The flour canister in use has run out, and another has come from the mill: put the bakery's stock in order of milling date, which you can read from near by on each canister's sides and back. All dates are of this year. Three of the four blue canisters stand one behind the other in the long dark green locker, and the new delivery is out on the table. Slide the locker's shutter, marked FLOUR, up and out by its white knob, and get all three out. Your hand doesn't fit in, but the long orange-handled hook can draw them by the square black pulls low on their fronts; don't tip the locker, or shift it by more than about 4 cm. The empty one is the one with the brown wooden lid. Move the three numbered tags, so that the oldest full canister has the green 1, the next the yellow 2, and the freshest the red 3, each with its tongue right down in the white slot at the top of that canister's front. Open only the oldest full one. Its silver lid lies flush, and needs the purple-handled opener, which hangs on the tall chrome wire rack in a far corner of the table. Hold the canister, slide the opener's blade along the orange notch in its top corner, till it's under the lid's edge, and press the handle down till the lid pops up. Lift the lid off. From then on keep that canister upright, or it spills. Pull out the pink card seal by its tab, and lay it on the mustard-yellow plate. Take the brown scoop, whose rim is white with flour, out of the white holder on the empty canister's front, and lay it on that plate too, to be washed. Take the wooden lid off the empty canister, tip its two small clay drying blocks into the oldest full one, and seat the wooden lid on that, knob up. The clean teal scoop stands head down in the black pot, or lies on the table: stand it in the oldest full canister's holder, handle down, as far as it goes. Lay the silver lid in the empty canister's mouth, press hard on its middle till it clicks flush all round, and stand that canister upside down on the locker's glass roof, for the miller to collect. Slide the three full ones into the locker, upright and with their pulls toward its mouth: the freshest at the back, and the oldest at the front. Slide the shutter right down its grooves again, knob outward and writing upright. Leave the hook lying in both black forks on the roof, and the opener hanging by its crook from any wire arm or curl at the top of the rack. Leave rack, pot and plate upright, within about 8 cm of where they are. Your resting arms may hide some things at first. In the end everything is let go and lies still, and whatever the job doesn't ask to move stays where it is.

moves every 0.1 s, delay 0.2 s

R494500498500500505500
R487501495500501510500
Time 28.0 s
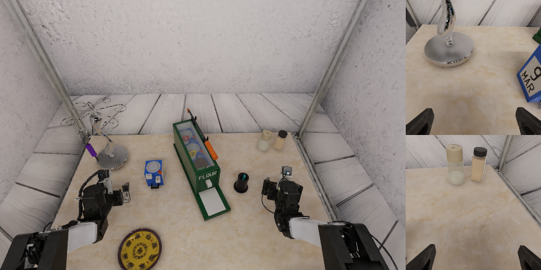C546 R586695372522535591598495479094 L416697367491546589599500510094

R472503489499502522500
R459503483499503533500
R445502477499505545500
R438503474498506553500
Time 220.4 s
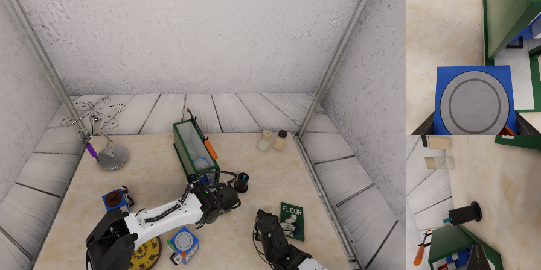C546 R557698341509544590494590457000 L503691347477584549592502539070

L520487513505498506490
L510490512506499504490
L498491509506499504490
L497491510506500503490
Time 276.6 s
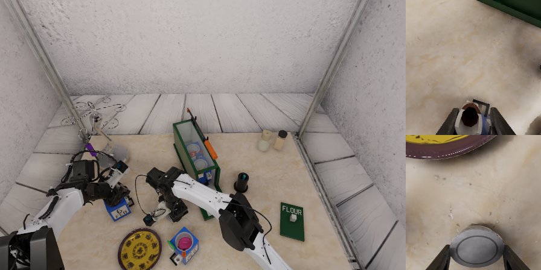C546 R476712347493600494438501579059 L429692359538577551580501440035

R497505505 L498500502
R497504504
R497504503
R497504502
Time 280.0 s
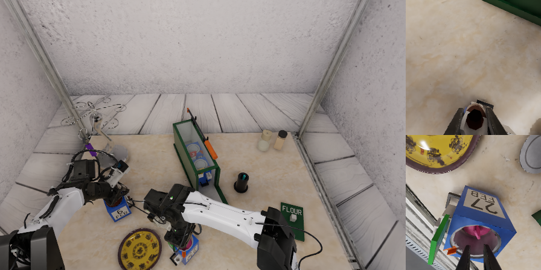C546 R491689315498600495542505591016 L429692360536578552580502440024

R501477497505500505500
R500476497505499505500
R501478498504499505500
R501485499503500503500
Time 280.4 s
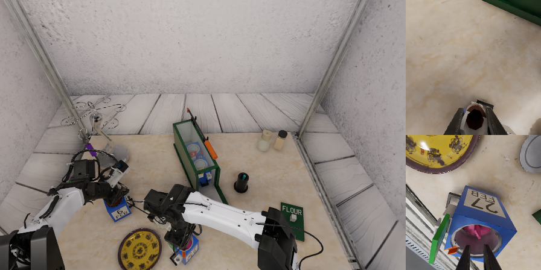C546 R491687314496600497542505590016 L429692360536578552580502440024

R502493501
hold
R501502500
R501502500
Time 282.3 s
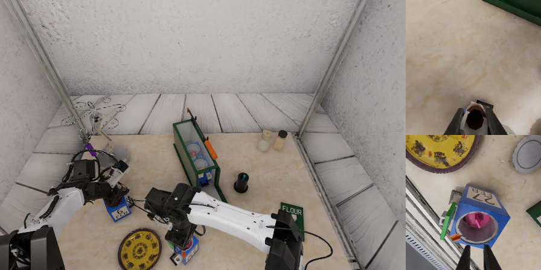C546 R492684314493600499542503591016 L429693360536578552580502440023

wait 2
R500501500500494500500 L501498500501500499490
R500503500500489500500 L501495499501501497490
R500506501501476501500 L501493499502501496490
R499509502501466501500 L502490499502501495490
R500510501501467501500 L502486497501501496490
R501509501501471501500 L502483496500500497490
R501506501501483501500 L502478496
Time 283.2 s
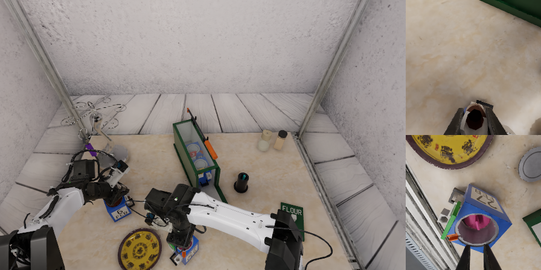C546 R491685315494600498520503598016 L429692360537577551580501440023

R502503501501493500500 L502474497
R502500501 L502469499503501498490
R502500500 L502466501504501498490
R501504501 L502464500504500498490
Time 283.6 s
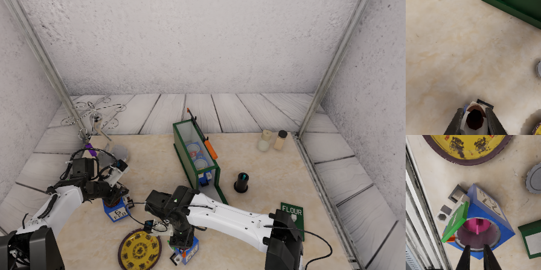C546 R491687315494600497508503600016 L429690358538579548580498440023

R500507502501499502500 L502464497503500498490
R499513502 L501461499506501498490
R498517503501500503500 L500457503508500499490
R497516503501500503500 L500462504509500499490
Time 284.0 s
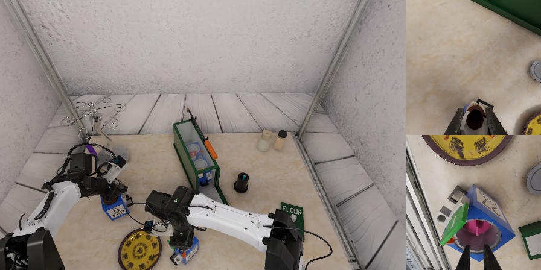C546 R491689315495600497508503600016 L429685358538580547580497440023

R497516503502500503500 L500469503508500498490
R497514503502500503500 L501477501506501498490
R497515503502500503500 L501480500506501498490
R500512502501500501500 L501480502506501498490
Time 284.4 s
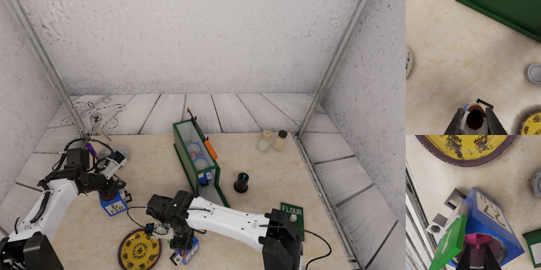C546 R491694315494600498508503600016 L429681359538579548580498440023

R503511500500500500500 L501480502507500498490
R503508500 L501481502506500499490
R504507499 L501485502505501499490
R502504500 L501491502503501499490
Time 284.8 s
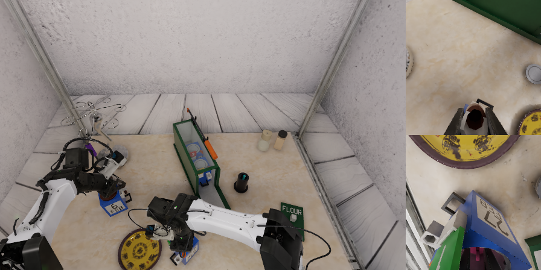C546 R491697315494600498508503600016 L429678359538578550580499440023

R502504500
R502504500 L500503500
R502504500 L500503500
R502502501 L500503500
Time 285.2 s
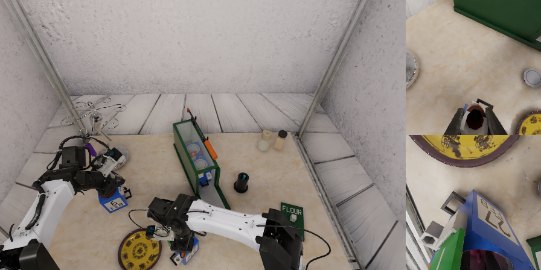C546 R491697315494600498508503600016 L429675360539575553580500440023

L500503500
L500503500
L500503500
L500503500
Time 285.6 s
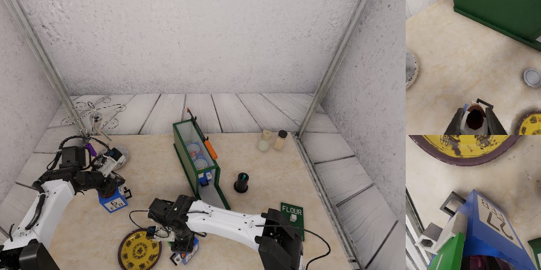C546 R491698315494600497508503600016 L429675360539575553580500440023

L500503500
L500503500
L500503500
L500503500
L500503500
L500503500
L500502500
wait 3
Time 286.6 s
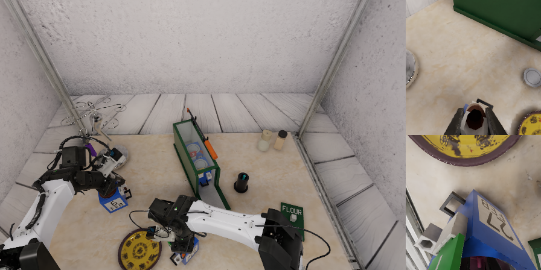C546 R491698315494600497508503600016 L429675360539576552580500440023

R500499500500500500484 L499504500
R500499499500500500484 L499508501501499501490
L499513502502499501490
L499517504
L499518505
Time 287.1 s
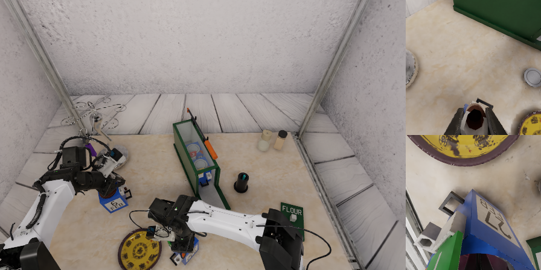C546 R491698315494600498508502600003 L429677360539576552580500440023

L498517506503499501490
L498518505
L499518504
L499514504
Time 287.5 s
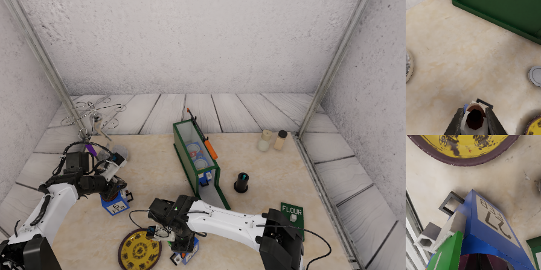C546 R491698315494600498508502600003 L429683360539575553580501440023

L499512503
L500510503501499500490
L500509502
L501509503
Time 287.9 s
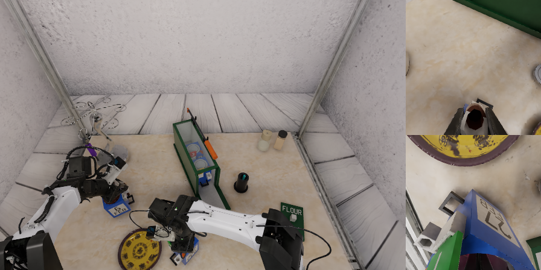C546 R491698315494600498508502600003 L429687360539575553580501440023

L502508502
L503508503
L502507503
L503506501
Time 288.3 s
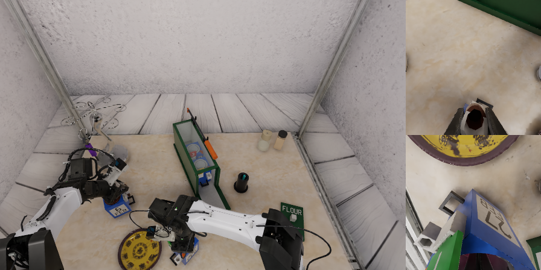C546 R492698315494600498508502600003 L429689360539575553580501440023

L503505498498499500490
L503506497
L502505497
L501506496497498500490
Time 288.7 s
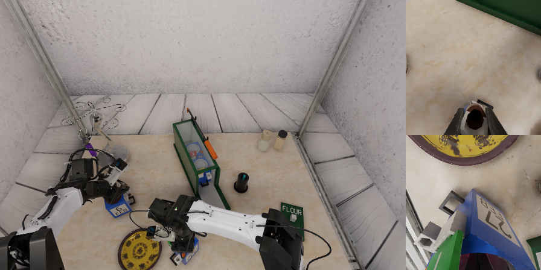C546 R492698315494600498508502600003 L429690361539574554580502439023

L501506496497498500490
L501505496497498500490
L501505496497499500490
L501505496
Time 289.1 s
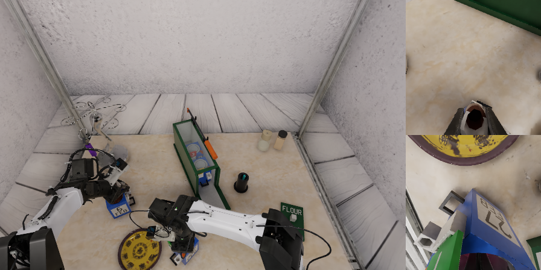C546 R492698315494600498508502600003 L429690361539574554580502440023

L501505496
L501505496
R501497500 L501503496
R502494499 L500501496
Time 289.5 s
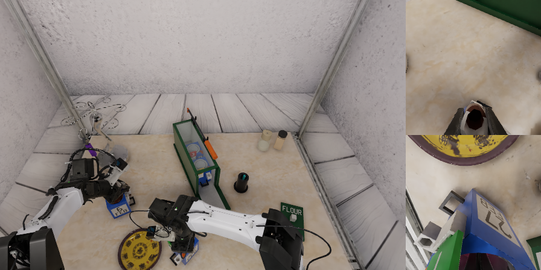C546 R492698315494600498508502600003 L429690361539575554580502440023

R502489499 L500500496
R503484498499500499498 L500500496
R503479498 L500500497
R504476498 L500500497
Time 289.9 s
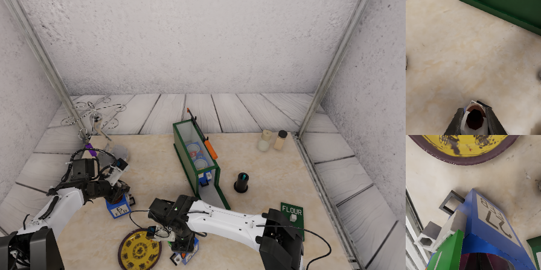C546 R492697315494600498508502600003 L430690361538575554580502440023

R504475498 L500500497
R505473497 L500500497
R505468499499500498498 L500500497
R506466501 L500499498
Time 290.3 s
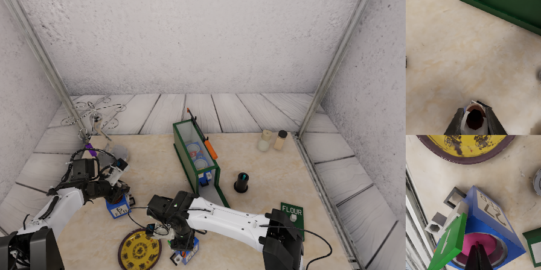C546 R492691315495600498508503600003 L430690361539575554580501440023

R505463504499499498498
R505467507498498496498
R483482515501496501498
R461499521504493506498
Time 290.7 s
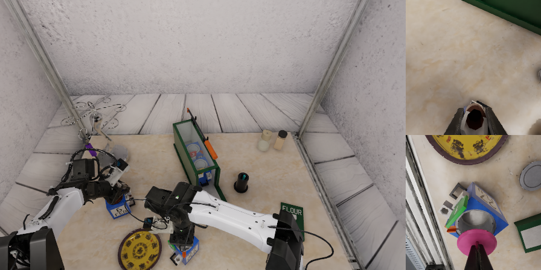C546 R491679316493600499508502600003 L430690361539575553580501440023

R446517518505491508498
R438524514505491509498 L499498501
R435535499504492507498
R434543484502493505498
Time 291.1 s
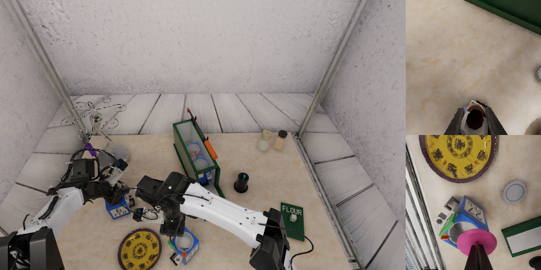C546 R479679322487599501504500600003 L430691360539576552580500440023

R444547476500495501498
R454546477499497499498
R471538487499499497498
R485531494499500496498
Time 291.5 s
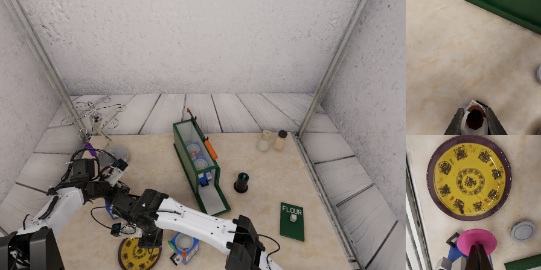C546 R462693314486599500496499600003 L430691360539576552580500440023

R493522499499500496498
R496518501
R496512502
R498510501
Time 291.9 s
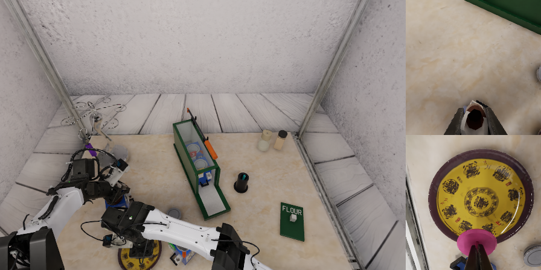C546 R458700312489599499495500600003 L430691360539576552580500440023

R498508501
R498507501
R498508501
R498508501
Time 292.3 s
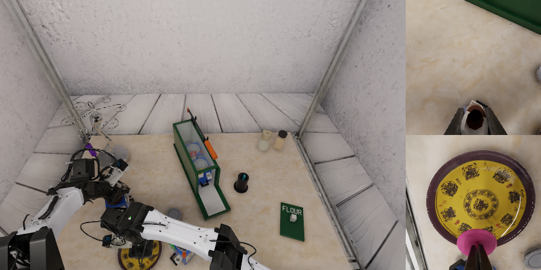C546 R458701312489599499495501600003 L430691360539576552580500440023

R499508501
R499505501
R499502501
R499500502
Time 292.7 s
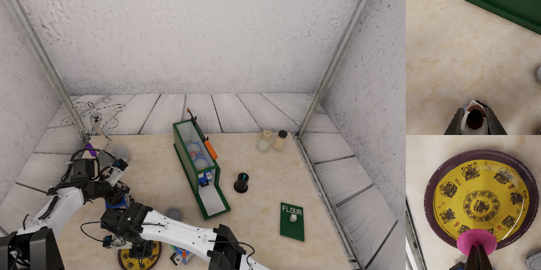C546 R458702312491600499495501600003 L430691360539576552580500440023

R499500501
hold
hold
hold
hold
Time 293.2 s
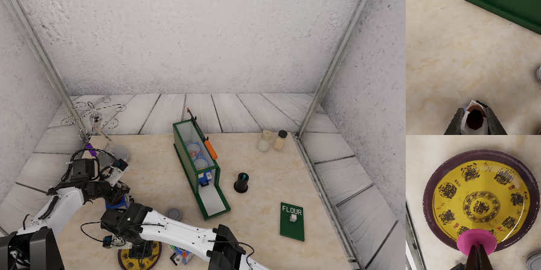C546 R457703312490599499495501600003 L430691360539576552580500440023

hold
R500498500
R500497500
R500497500
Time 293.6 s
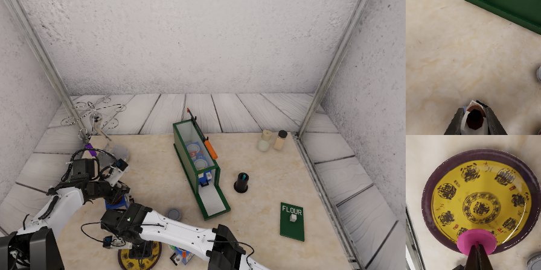C546 R457703312491600499495501600003 L430691360539576552580500440023

R500497500
R500497500
R500497500
R500497500
R500497500
R500497501
R498501501500500502498
R496505500501500503498
R494511500501500504498
R489510502502500507498
R489506503502500507498
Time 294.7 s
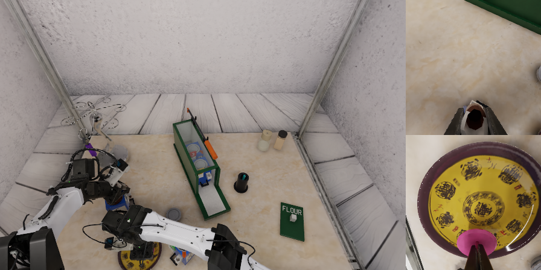C546 R459708312493600498495502600003 L430691360539576552580500440023

R491504502502500506498
R493501501502500504498
R496502501
R498502500
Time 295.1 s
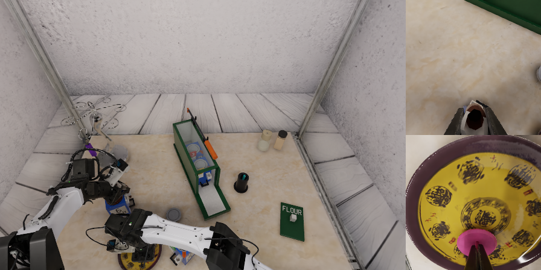C546 R458711312490600499495501600003 L430691360539576552580500440023

R499502499500500501498
R499502499
R499502499
R500502499500499499523
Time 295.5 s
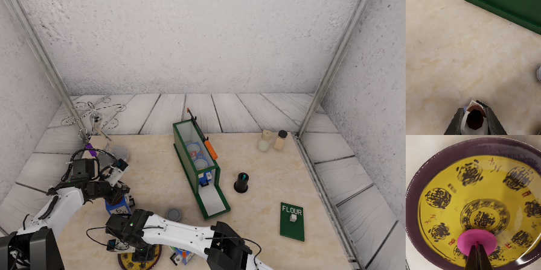C546 R458711312489599499496500600003 L430690360539576552580500440023

R500502499500499499523
R500502499500499499516
R500502499
hold
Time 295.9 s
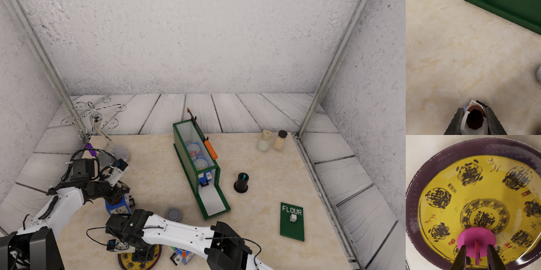C546 R458711312489599499496500600024 L430690360539576552580500440023

R500502499
R501502499
R501504499
R502504499
R501504499
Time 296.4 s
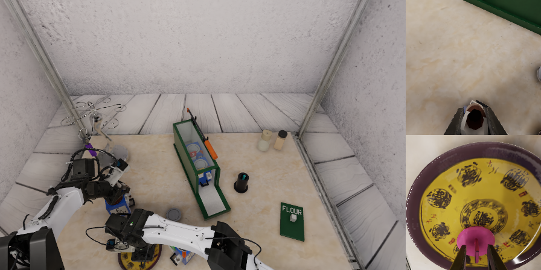C546 R458710312489599499496500600024 L430690360539576552580500440023

R501504499
R500503499
hold
hold
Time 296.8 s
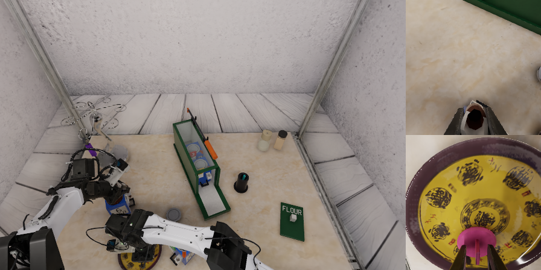C546 R458711312490599499495501600024 L430690360539576552580500440023

hold
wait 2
R503491500500500499500
R505484499499500498500
R508472501497505500500
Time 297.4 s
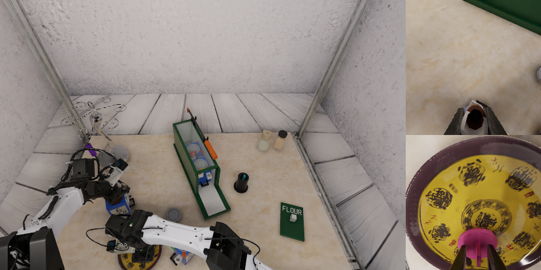C546 R458711312490599499495501600024 L430690360539576552580500440023

R512466502494509501500
R501470516488524515475
R485468529483537531475
R481464542481546539491
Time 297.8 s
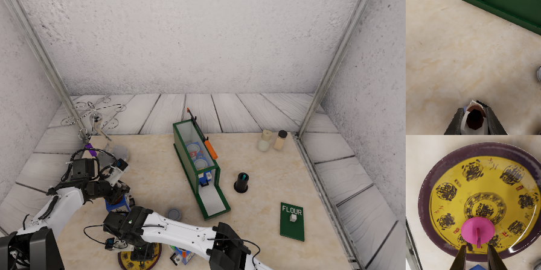C546 R459706311490599496499504600009 L430690360539576552580500440023

R475455549482549545500
R476453546483548544500
R482457541482546541500
R478459544481545540500
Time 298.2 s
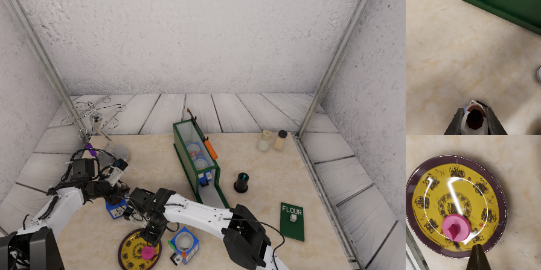C546 R462704324460591490541528587000 L430690360539576553580500440023

R473458549481545541500
R461460557481546541500
R457462563481547541500
R453463564483544539500
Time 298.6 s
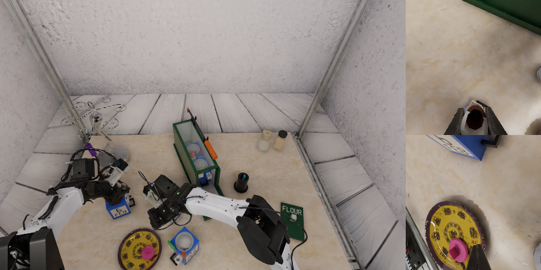C546 R459702334434575498563557553000 L430690360539576553580501440023

R455474560483541536500
R472496542488527521500
R486504529496515509500
R494494519501508505500
